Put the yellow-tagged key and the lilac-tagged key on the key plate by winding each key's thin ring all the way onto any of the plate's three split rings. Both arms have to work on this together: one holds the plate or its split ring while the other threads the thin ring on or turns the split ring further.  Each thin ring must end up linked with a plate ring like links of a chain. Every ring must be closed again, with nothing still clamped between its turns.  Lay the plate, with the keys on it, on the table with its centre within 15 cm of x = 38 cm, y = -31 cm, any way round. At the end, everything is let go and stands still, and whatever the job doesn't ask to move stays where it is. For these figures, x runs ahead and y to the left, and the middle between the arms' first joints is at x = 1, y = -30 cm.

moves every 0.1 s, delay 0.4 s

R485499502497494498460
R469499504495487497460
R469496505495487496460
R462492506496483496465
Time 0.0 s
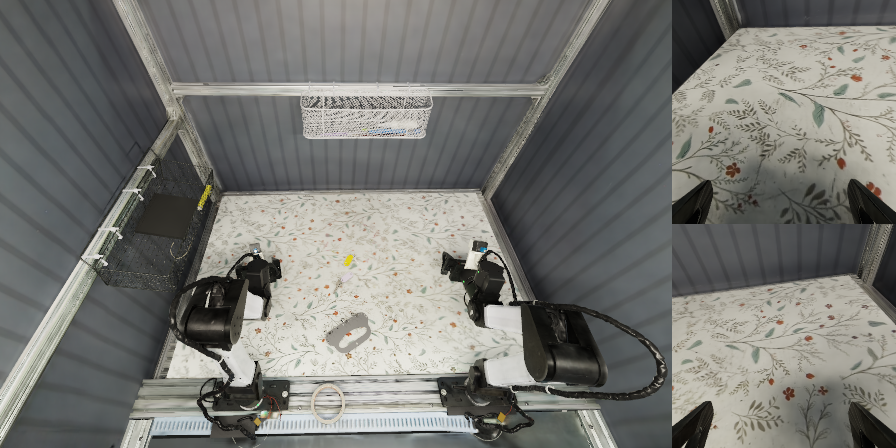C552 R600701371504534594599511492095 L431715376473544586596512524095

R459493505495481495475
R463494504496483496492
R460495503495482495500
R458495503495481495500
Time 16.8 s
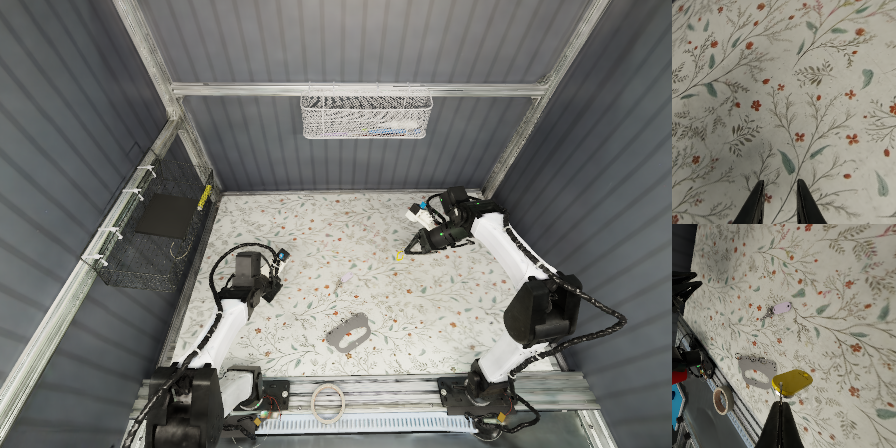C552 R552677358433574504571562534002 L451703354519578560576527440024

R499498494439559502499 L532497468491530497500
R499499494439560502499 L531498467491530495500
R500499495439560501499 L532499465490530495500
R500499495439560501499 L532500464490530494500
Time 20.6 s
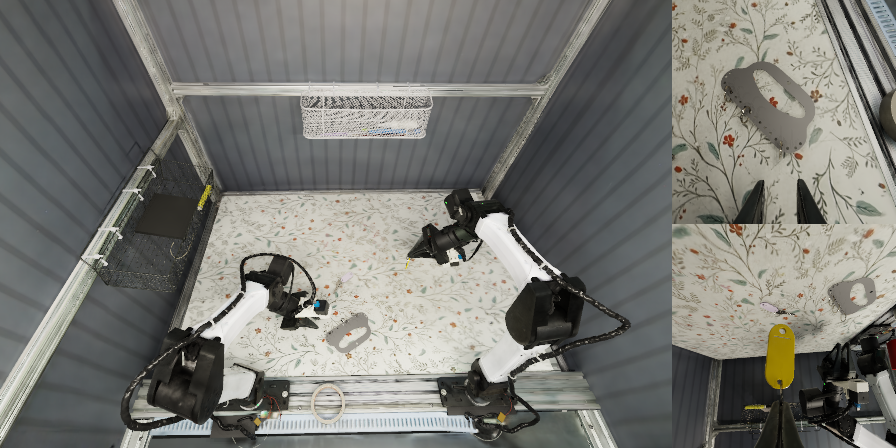C552 R551676355431572500493493400002 L485705317565574484476499403024

L503519501
L503516502
L503514502
L503514500
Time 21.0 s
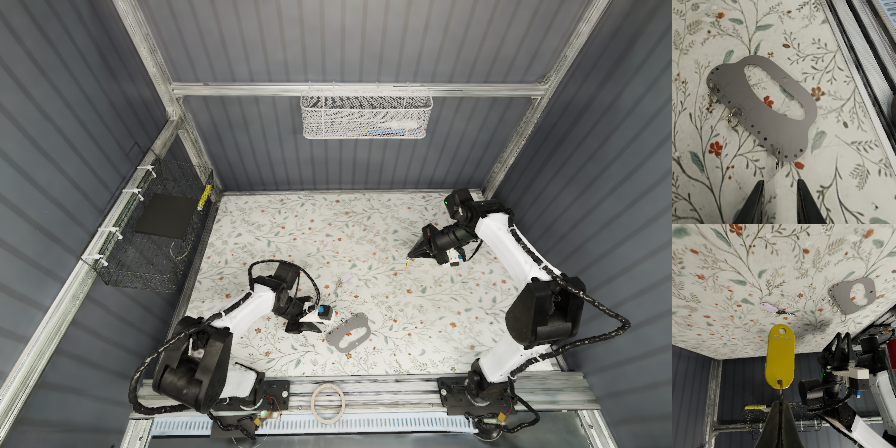C552 R551676355431572500493493400002 L487713316564574481474498403024

L503514500
L502514500
L502514500
L501512500
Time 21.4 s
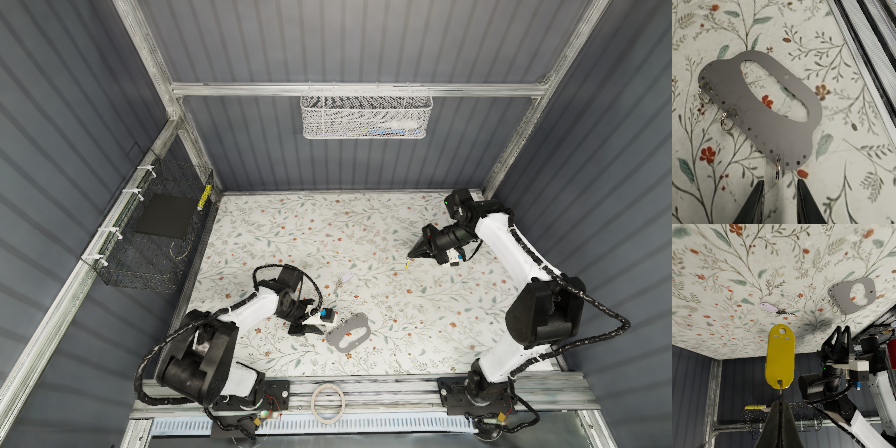C552 R551676355431572500493493400002 L489716316565574482474499403024

L500510500
L498508501
L497507500
L497507499
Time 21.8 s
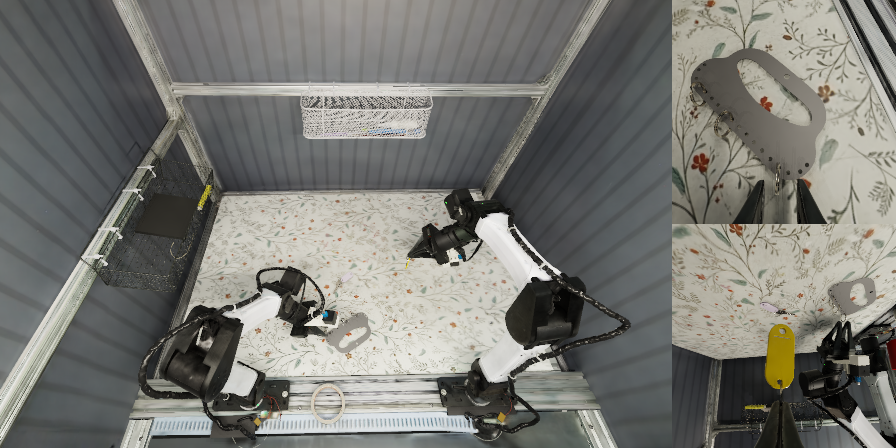C552 R551676355431572500493493400002 L490718316565574482474499403024

L497507499
L496507499
L497505499
L498504500
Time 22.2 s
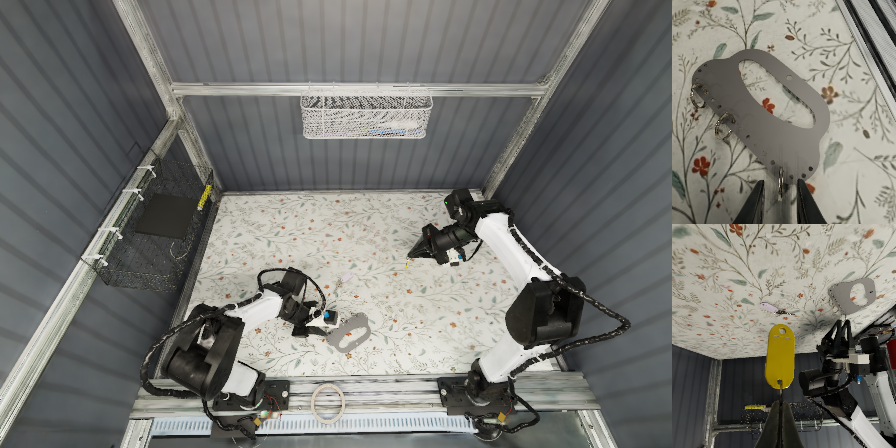C552 R551676355431572500493493400002 L491719316565574483474500403024

L498502501
hold
hold
hold
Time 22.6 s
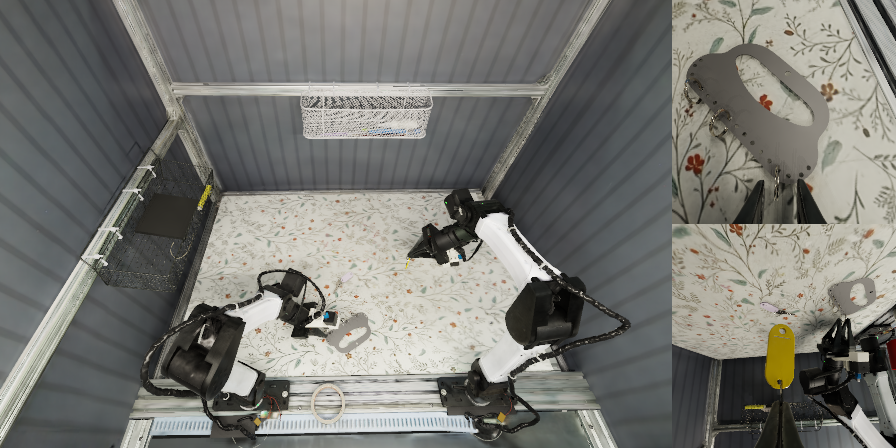C552 R551676355431572500493493400002 L490720315565574483475499403024

L500500501500501500490
L501500502500501500490
L501499502500501500481
L501498502500501499486
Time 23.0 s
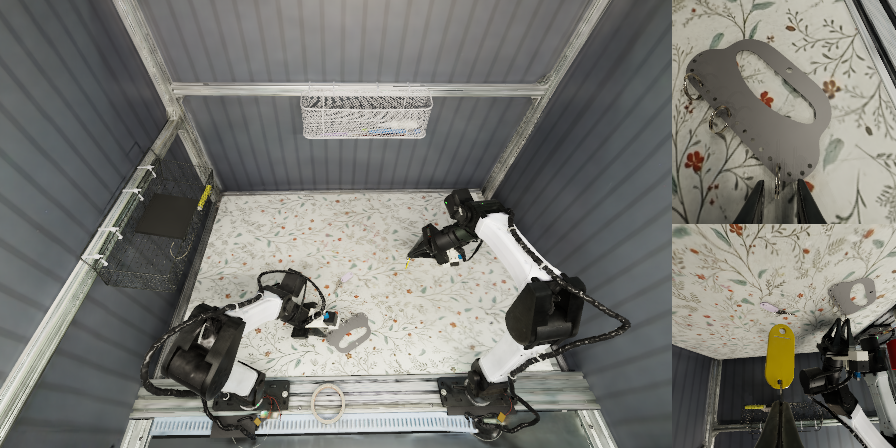C552 R551676355431572500493493400002 L490720316564575484476499403024

L501497503
L502497503
L502497503
L501497502
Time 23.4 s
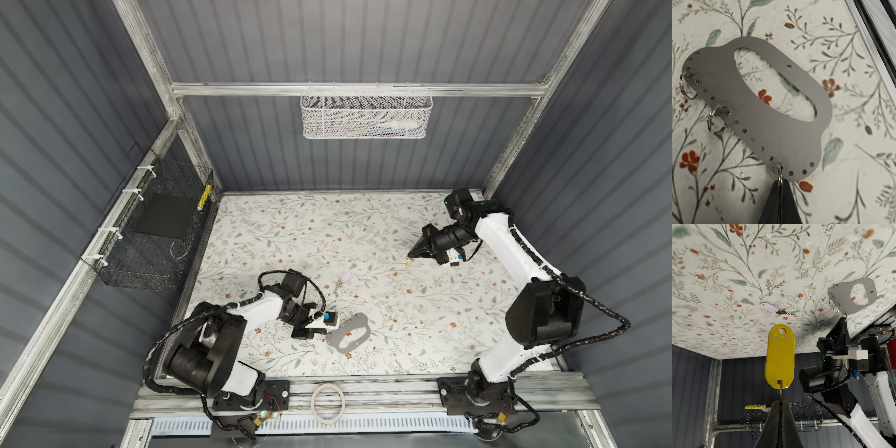C552 R551676355431572500493493400002 L490721315564575483476498403002

L503487501500495506499
L505477499500491512499
L506468501501485517499
L504465503501480518499
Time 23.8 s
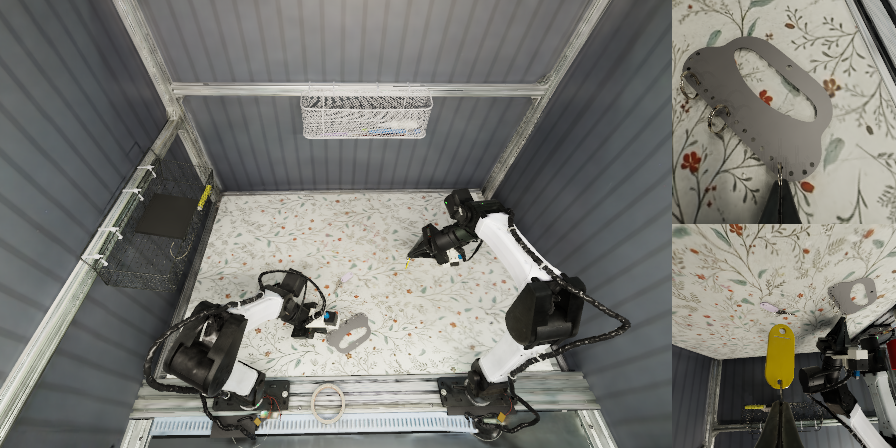C552 R551676355431572500493493400002 L490721316564575482475498403002

L500469503501474518499
L498472503501471518499
L498472504504469515499
L498470508506467512499
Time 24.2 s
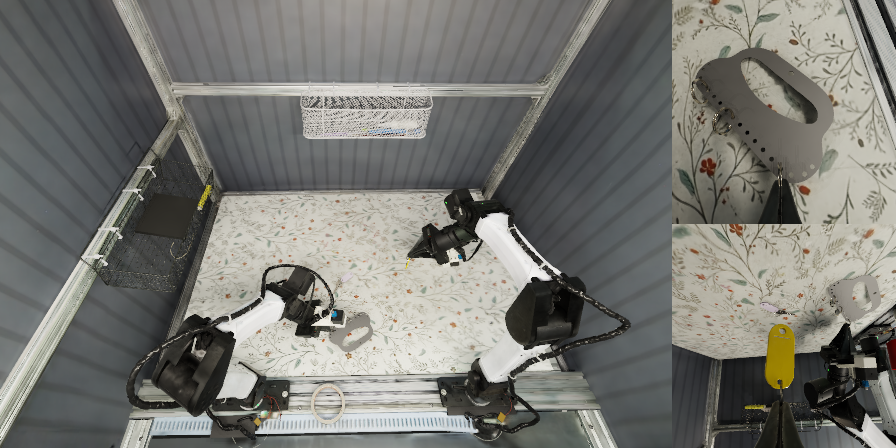C552 R551676355431572500493493400002 L493713316557581487480499402002

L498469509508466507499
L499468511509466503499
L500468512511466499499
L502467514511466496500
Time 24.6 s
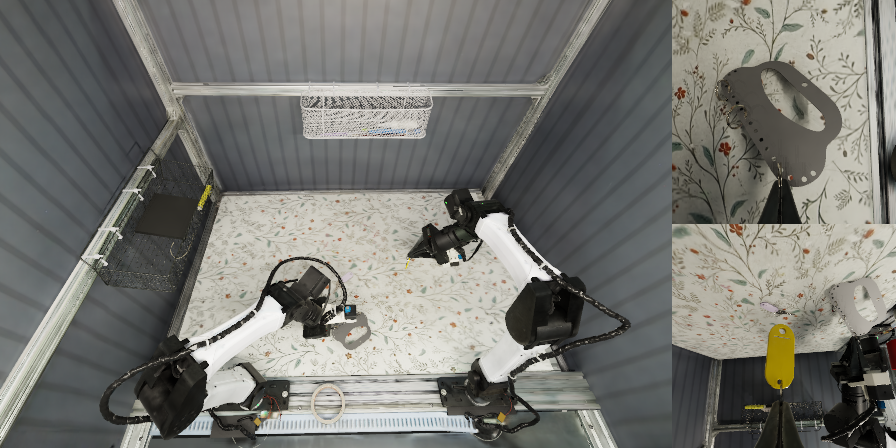C552 R551676355431572500493493400002 L495704314545589500500500400002

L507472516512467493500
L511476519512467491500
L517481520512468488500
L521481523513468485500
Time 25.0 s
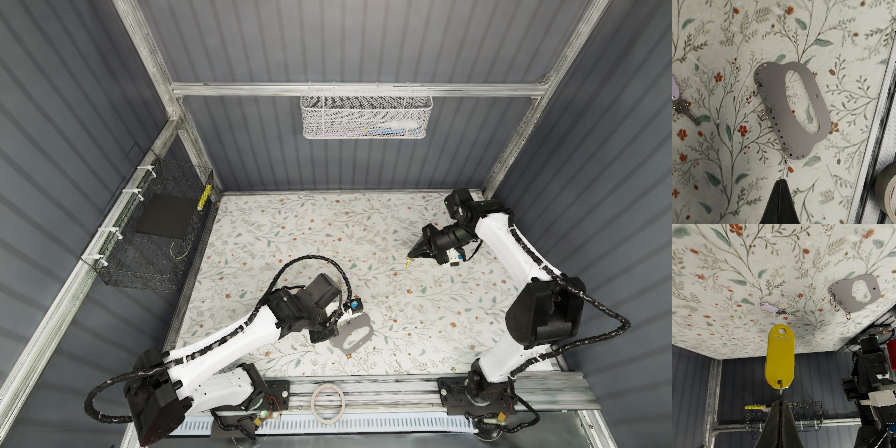C552 R551676355431572500493493400002 L497694314539590520528509404000

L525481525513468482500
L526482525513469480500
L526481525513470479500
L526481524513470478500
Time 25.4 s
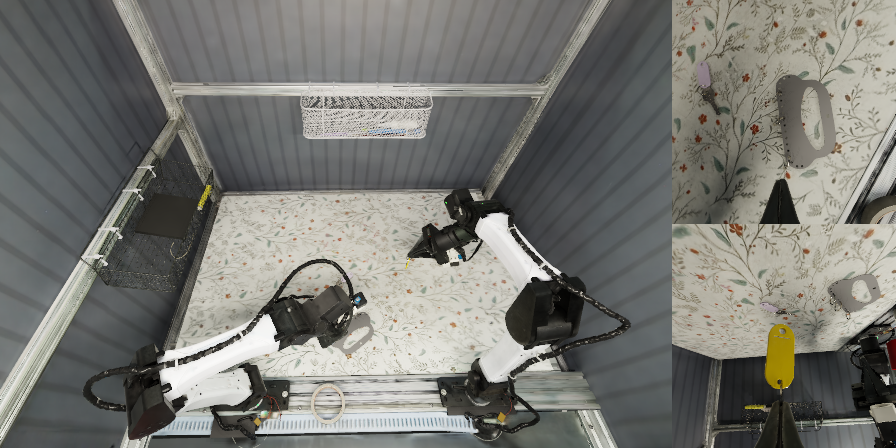C552 R551676355431572500493493400002 L501691315536586536551514415000

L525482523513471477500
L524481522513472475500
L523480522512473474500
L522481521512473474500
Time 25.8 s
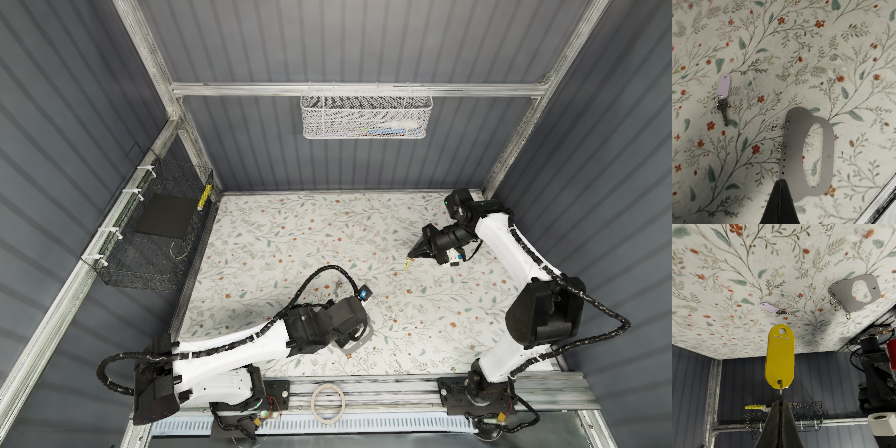C552 R551676355431572500493493400002 L508690319536578551571513431000

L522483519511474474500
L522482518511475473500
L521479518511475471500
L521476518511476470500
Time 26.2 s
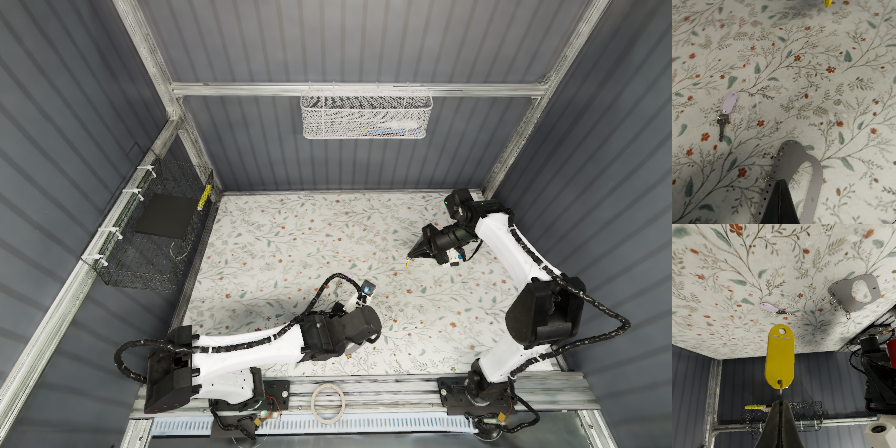C552 R551676355431572500493493400002 L515688322536567565585504448000

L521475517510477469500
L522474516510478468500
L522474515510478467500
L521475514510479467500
